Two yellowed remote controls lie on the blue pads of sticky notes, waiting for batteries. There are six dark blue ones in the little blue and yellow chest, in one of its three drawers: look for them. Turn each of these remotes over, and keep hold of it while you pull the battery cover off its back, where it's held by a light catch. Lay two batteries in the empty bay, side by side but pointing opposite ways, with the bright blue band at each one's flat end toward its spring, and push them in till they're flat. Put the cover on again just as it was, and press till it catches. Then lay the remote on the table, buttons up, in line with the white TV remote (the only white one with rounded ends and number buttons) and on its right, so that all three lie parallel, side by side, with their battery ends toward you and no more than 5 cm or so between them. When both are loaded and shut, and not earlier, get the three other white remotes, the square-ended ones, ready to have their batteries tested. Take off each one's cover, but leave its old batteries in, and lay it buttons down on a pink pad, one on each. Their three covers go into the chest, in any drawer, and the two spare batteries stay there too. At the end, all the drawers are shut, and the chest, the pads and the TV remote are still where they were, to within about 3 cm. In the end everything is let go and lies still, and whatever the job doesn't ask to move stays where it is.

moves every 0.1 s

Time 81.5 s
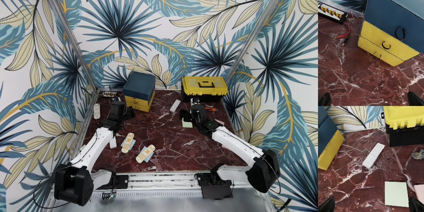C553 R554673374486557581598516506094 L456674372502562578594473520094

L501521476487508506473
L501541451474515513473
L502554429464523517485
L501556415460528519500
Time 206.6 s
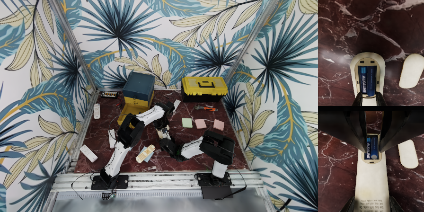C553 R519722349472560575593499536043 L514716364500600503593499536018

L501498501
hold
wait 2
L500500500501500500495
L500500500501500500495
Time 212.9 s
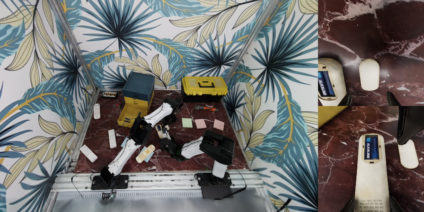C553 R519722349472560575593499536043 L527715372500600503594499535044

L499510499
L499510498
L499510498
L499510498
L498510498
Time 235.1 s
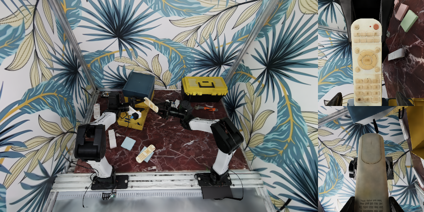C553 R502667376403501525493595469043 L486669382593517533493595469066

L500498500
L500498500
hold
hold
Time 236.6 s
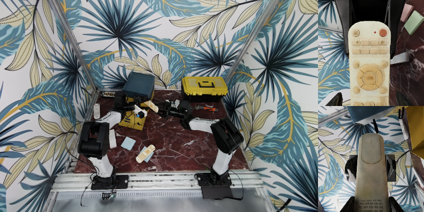C553 R502667376403501525493595469043 L494670385593516533494595469066

L503502504
L502502504
L502502503
L502502503
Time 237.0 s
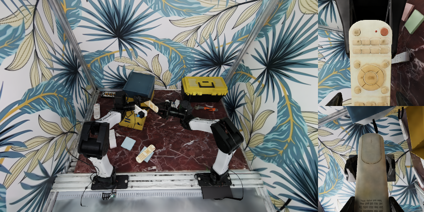C553 R502667376403501525493595469043 L494670385593517534494595469066

L502501503
L502502502
hold
hold
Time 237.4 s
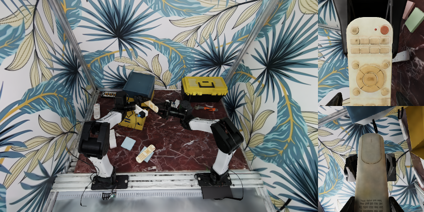C553 R502668376403501525493595468043 L495670386592517535494595469066

hold
hold
hold
L500500499500501500495
L500500499500501500495
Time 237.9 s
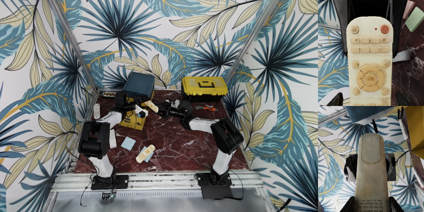C553 R502668376403501525493595468043 L495670386592517536494595469063

L500499499500501500490
L500500499500501500490
L500500499500501500490
L500500499500501500490
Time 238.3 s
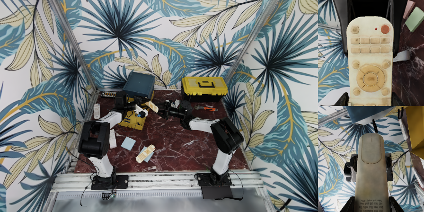C553 R502667376403501525493595468043 L495670386592517536494595469049

L500500499500501500490
L500500499500501500490
L500498499501501499490
L500498499501501499495
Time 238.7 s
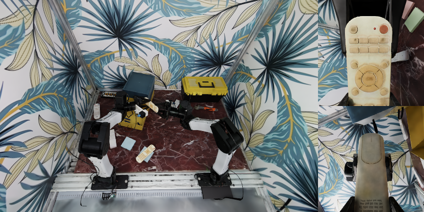C553 R502667376403501525493595468043 L495671386592518535494595468044

L500498499501501499495
R500500500500500500524 L501498499501501499495
R500500500500500500524 L501498499501501499505
R500500500500500500522 L501498499
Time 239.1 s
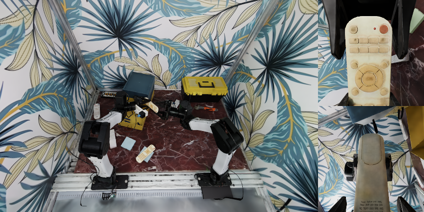C553 R502667376403501525493595469065 L495671386592517534494595469044

hold
hold
hold
hold
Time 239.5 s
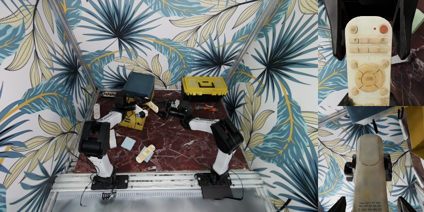C553 R502667376403501525493595469066 L495670386593516534495595470044

R512501494500498500500
R524502487
R527500489 L489495502493493501500
R523490494503499502500 L479489504486487501500
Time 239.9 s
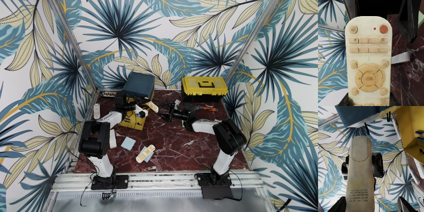C553 R509671374403504526495594466066 L495671386592517535495594466044

R511484498504499502500 L463475506479478501500
R505488497503499502500 L451459507476471500500
R502492496 L441451509472465498500
R501494497 L436454509468462495500
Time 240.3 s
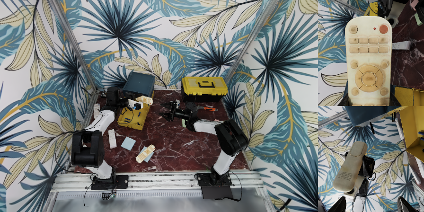C553 R510669374403502525494594467066 L481658388581525553509585448044

R501493497 L431472509460459492500
R501493498 L428488508455456490500
R501494498 L427508508450454487500
R501495498 L427520506449453486500
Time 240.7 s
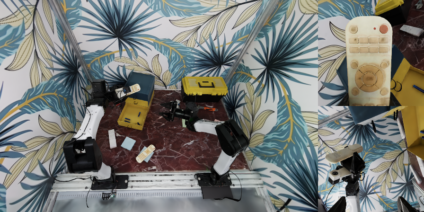C553 R510668374403501525493595469066 L459650393558540571543559431044

R501498499 L427532505449452485500
L428542505449451485500
L431550501452451485500
L434549499455451487500
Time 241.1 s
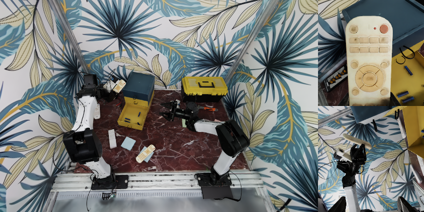C553 R511667374403501525493595469066 L437660397534565568580518443044

L437550497459453490500
L439549498462454492500
L444552496464456495500
L447553495466458497500
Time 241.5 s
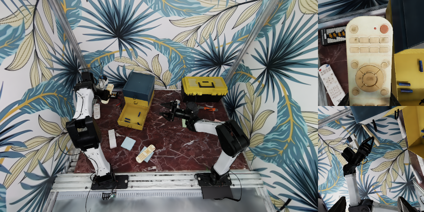C553 R511667374403501525493595468066 L420675401515584552598494481044

L451555495469461500500
L453557495472462502500
L456562498476466505500
L459565502479469508500
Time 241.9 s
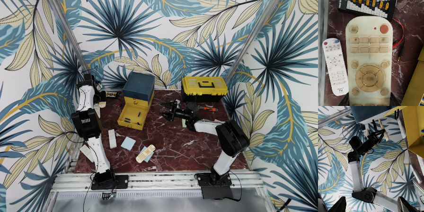C553 R511667374403501525493595468066 L408694404502595532598492517044

L471567500484479508500
L482567498489487507500
L491547492492494504500
L496530493495498503500
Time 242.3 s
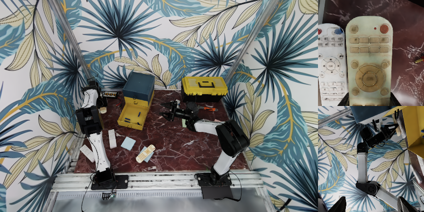C553 R511667374403501525493595468066 L404712404496598521595497531044

L496514496497500503500
L497507495497500503500
L497506493496500503500
L497506492496500503500
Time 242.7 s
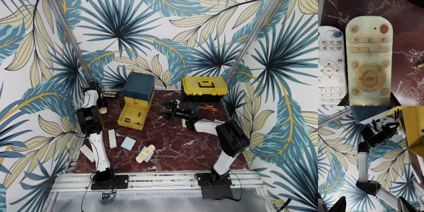C553 R511667374403501525493595468066 L403713405496597522595497531044

L497506492496500503500
L497506491496500503500
L497505492496500502500
L498503494497501501500
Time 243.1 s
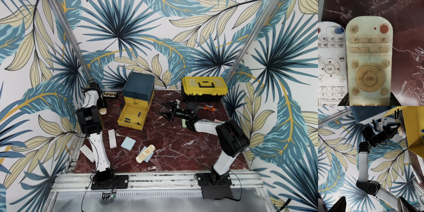C553 R511667374403501525493595468066 L403715403494598520595499532044

L499501496
L500500497
hold
hold
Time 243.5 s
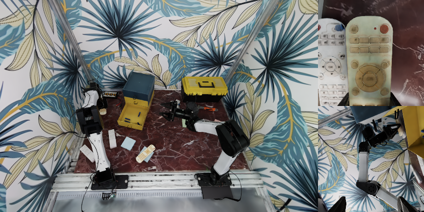C553 R511667374403501525493595468066 L403715402494598518595500531044

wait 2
L500499502
L500499502
L500499502
L500499502
L500500502
L501510502499499500500
